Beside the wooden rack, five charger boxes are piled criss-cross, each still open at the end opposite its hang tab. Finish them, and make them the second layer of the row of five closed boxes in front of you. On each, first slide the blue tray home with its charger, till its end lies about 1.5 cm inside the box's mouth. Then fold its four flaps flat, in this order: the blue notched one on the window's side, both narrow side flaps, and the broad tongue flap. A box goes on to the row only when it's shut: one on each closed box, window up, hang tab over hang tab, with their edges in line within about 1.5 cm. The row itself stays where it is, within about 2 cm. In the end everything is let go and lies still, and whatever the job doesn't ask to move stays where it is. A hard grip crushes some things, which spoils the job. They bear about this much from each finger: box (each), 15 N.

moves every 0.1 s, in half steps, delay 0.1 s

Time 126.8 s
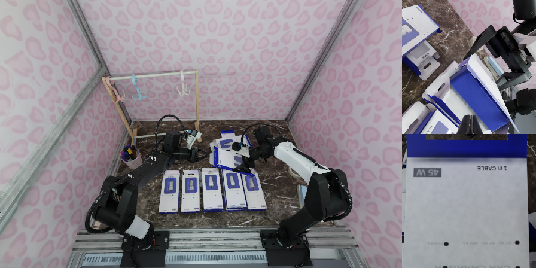C550 R538680355425566504506501600089 L507668359593533515534430437000

hold
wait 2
R499500501 L501498499461486493500
R497500500 L504496499421474487500
R496500498 L507496496386464481500
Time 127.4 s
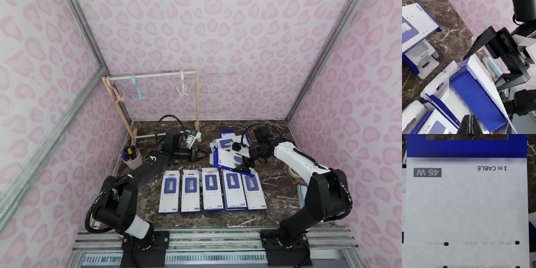C550 R538681355425566504506502600089 L508668358593532515535425444000

R496500498 L510494496368458477500
R492500497501498499500 L512500489404472486500
R489500494501496499500 L510506485445486494500
R482500490501494499500 L513512476473498501500
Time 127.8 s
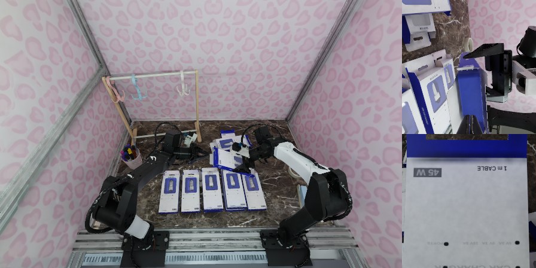C550 R538681355425566503506502600089 L508668359594532515534406490000

R475498485501490499500 L515516472482504504500
R471498481501490499500 L515520469484506507500
R469498479501488499500 L515522466486508508500
R471498481501490499500 L514520468487508507500
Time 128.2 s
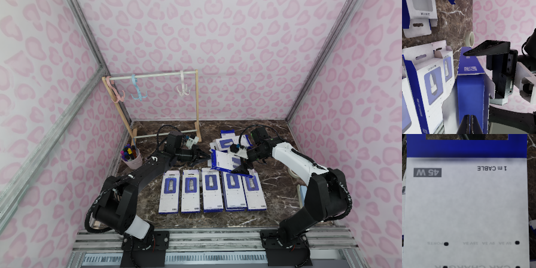C550 R536681353425566501503502600089 L509669356593534511534406500000

R472498479501490499500 L512518469490508507500
R476498484501492499500 L512514475493506504500
R479498487501492499500 L512510478496506504500
R485498490501494499500 L510508482497504503500
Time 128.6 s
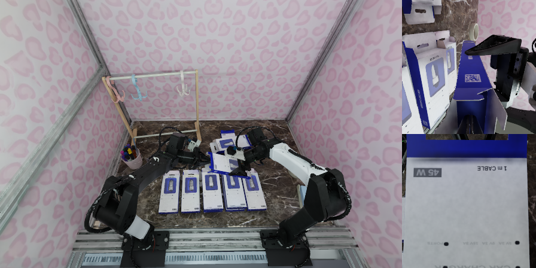C550 R532681350425566497498502600089 L511671352593537506537407504000

R487498493 L509506486
R490498495 L507504490
R492498497 L506504492
R492498497 L504504493
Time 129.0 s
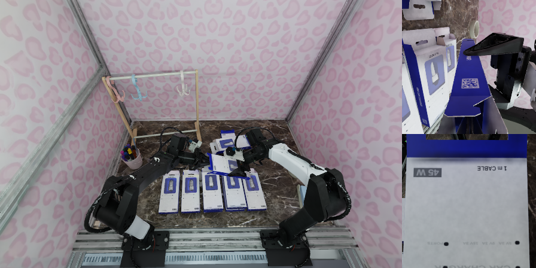C550 R531681349425566496496502600089 L512672350593537504537407504000

R492498497 L504504493
R492498497 L503504494
R494498500 L502504496
L499504499
R498498504
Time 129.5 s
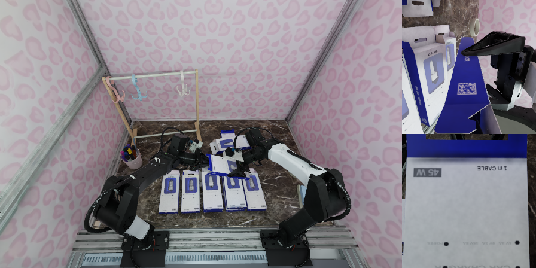C550 R530681349425566495495502600089 L513672350593538503538407503000

R498498504
R498498504
R498498504
R498498504
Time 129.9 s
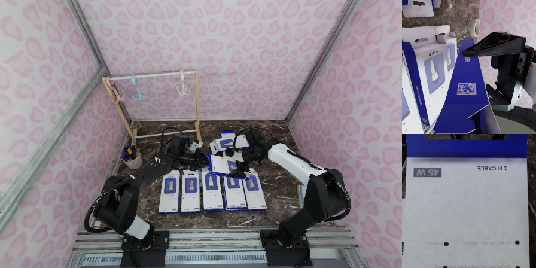C550 R530681349426567495495502600089 L513672350592538503538408504000

R500498503
R500496503
R500496503
R500496503
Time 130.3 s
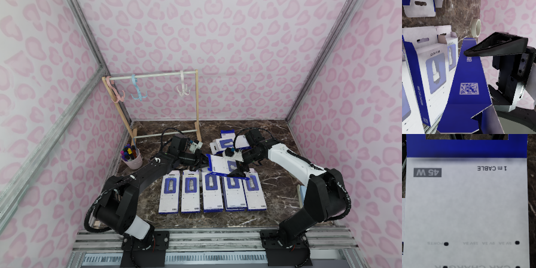C550 R530681349426567495495502600089 L512673350592539504538408504000

R500496503
hold
hold
hold
hold
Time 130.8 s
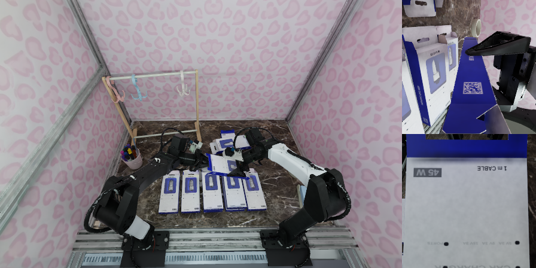C550 R530681349426567495495501600089 L512673350592539504538408504000

hold
R508502506500504500500 L501490507503500497500
R517502515500506500500 L500484514506498494500
R529502525500512500500 L494472531510492490500
R543502534500516500500 L487462548515488486500
R540502531500516500500 L482456556515484483500
R530502523500512500500 L479454556512482483500
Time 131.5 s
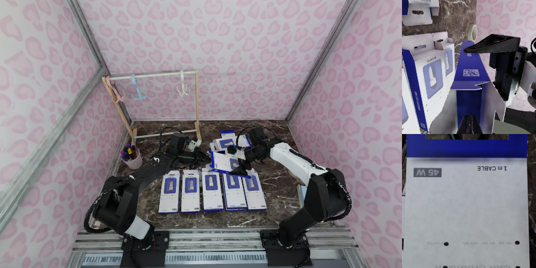C550 R533681352425567499499501600089 L512671352593536507536407503000

R515502510 L492446544509486480500
R506502503 L503440535506488478500
R497502497500500500500 L516442520503494477500
R493502493500498500500 L522444509502498479500
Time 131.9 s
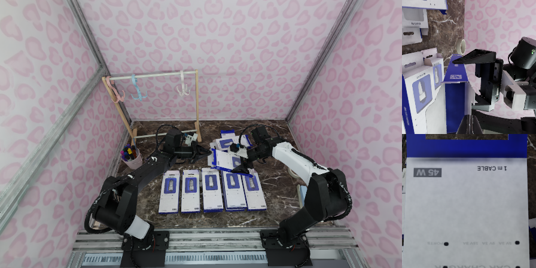C550 R536681354425567502503501600089 L510664360595527517527404503000

R488502487499494499500 L526464495500504486500
R482502481497492500500 L526482484500508494500
R481502480497492500500 L519502482500508500500
R483502483497494500500 L509512483501508504500
